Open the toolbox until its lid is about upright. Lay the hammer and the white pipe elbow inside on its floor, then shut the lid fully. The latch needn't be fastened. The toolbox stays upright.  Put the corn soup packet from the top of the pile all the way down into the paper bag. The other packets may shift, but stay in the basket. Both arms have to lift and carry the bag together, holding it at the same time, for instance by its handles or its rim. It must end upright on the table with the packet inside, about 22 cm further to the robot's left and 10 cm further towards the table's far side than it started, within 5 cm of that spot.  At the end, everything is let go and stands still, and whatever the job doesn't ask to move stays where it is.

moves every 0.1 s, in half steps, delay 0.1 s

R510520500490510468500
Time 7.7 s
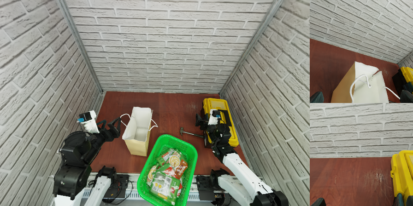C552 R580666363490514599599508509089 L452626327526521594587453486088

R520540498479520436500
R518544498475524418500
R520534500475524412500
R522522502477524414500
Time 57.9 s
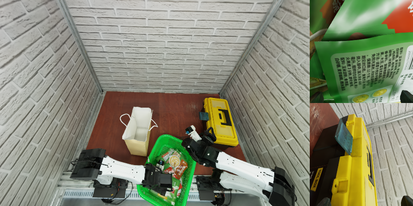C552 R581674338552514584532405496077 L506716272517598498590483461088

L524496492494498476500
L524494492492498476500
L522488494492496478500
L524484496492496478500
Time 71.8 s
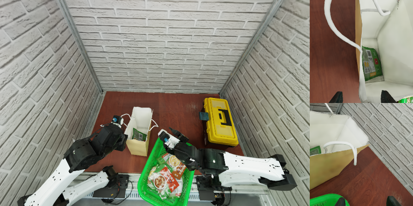C552 R516645321455533583564447556044 L461653320518573565598494479043

R474474486498490514500 L508474528516490490500
R476474488498492512500 L504480522512492494500
R478474490498492512500 L504484520510492494500
R482478494500494510500 L504486514506494496500
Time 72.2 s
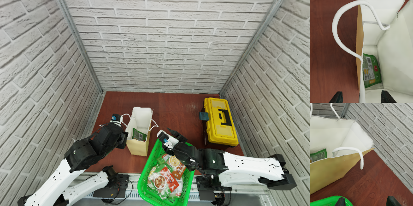C552 R514644320451533581563450559044 L461651322518569570598493482043

R490488496500496506500 L504492510504496496500
R494496498 L502496506
hold
hold
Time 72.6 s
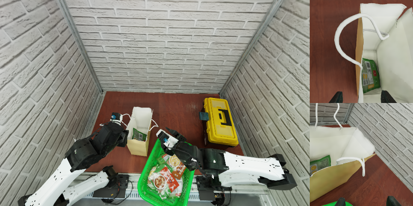C552 R512642319448531579564453561044 L462650324518567572598491484043

hold
hold
hold
R468504534506496518500 L508522512502506498500
R435510569512492538500 L516540526506512496500
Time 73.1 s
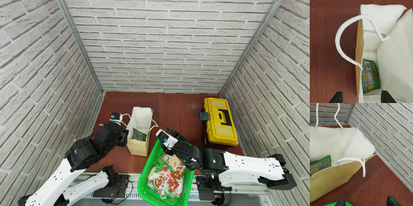C552 R511641319447530579564453561044 L462650325518567572598491484043

R445534579508498526500 L510556522502508498500
R465548564502502506500 L506552514498508500500
R484520530500500502474 L510524506500508498475
R496504512500500504474 L510506502502508498475
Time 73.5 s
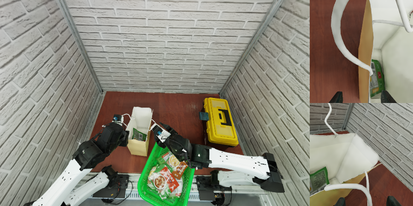C552 R504648330446525580568457559038 L460659328516568572599491487038

R502502508500500502486 L510502496500508500486
R504504508 L510504494500508500500
R506506508 L508504494500508500500
R506506508 L506504496500506500500
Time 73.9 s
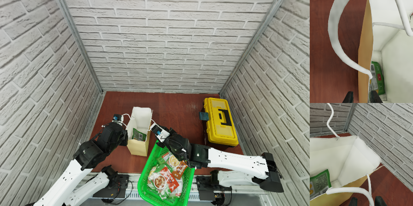C552 R503647330444524580568458560018 L461659329516567572599491487018

R506506506500502500482 L506504496498506502482
R504506504500502500482 L504504496498504502482
R502508502500502498495 L504506496498504502495
R502502502 L500506494
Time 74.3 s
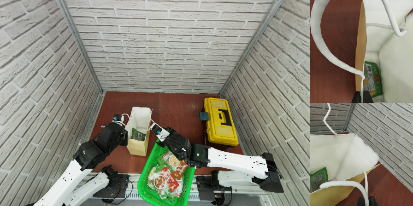C552 R503648331445524580568457560003 L461659329518566573598490485002

L500506494
L500506494
R496486504 L494490498
R492470506 L488474500
R492470506 L488474500
R496472506 L494476498
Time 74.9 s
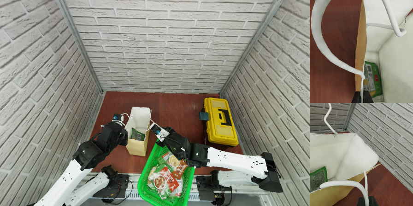C552 R503647331445525580567457560003 L460658329517567572599491486002

R500476504 L500484498
R502478504 L500486498
R502478504 L500486498
R502476504 L498486498
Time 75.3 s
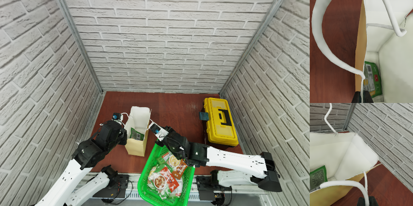C552 R502647331445526580567457560003 L460657329516568572599492485002

R502478504 L500488498
R502482504 L502490498
R502488504 L500496498
R502492504 L500498498
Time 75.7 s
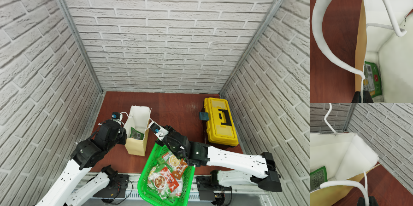C552 R502645331445525580567457560003 L460656329517567572598490486002

R502494502
R502494502
R502494502
R502494502
R502494502
R502494502
R502494502
R502494502
R502494502
R500476502500500500497 L502482494496506502499
R496456502498498498497 L504464490494512504499
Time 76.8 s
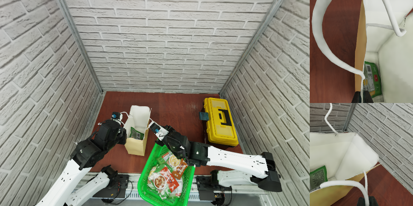C552 R502645331445525580567457560003 L460655329517567572598491485002

R460444520500494500497 L480450506496518502499
R424446537500490502497 L458454520498522500499
R388470555500486502497 L428476537500516500499
R377484561500482502497 L414488545502512502499
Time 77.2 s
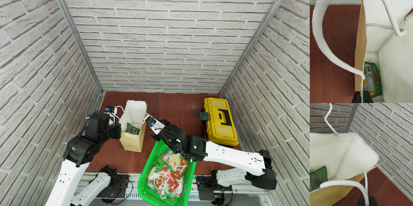C552 R494636335444525579566457561003 L452646332516567573599492486002

R377496569500482502497 L406498555502506500499
R377498571500482502497 L401498561504500498499
R381504571502480502497 L401506561506496496499
R383512569504478502497 L399514559508492496499
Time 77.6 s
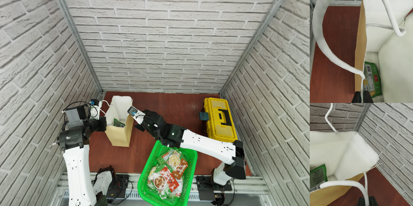C552 R474637347439527574562458566003 L432646341509568572600493493002

R393520561504478504497 L406524551508490498499
R403528557504480504497 L412530549508488498499
R420530551504484504497 L428536543506490496499
R432526545504486504497 L440538539506490494499
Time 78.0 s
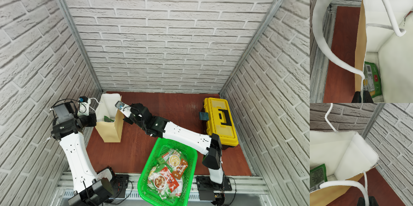C552 R457642357433527569557458571003 L416651348503568573600495501002

R458520532504490504497 L464534524504494490499
R476516520504494504497 L482532512500494488499
R490506512502496504497 L496524506500496488499
R492502510504496504497 L498518504502498490499
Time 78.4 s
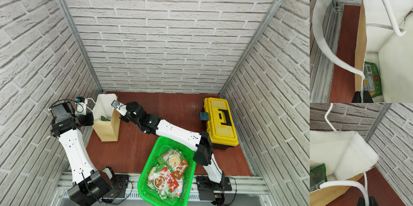C552 R451646361431527567555458573003 L410655351501569573600495504002

R492502510504496504497 L498518504502498490499
R492500510504496504497 L498516504502498490499
R492498508504496504498 L500514504502498490499
R492498508504496504497 L498514504502498490499
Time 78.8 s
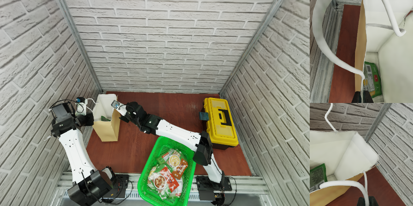C552 R451646361431527567555458573003 L410655351501569573600494504002

R492496508504496506497 L500510504502498490499
R494494506502496506497 L502506502500498492499
R498494504 L504504502
L502504502
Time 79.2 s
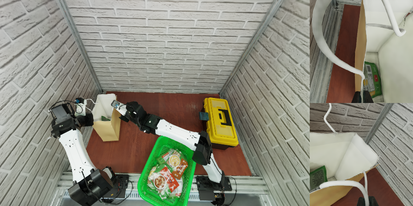C552 R450646362430526567554458573003 L409656351502568574599491506002

L502504500
L502504500
L502504498
L502504496
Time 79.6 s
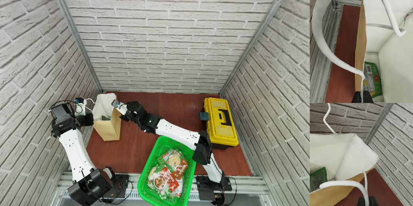C552 R450646363430525567554458573003 L409656351502567574599490506002

L502504496
L502502496
L502502496
L502502496
L502502496
L502502498
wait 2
